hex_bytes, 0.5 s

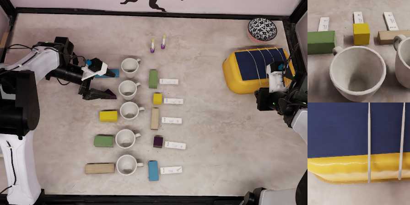R 384 775 376, -8 77 63, 100 4 8, 21. L -124 779 400, 90 42 -10, -11 0 -99, 71. Camera 852, 3 92 40, 100 -3 0

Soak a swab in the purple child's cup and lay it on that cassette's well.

7E58048C0809801811BE580080080080080080028A
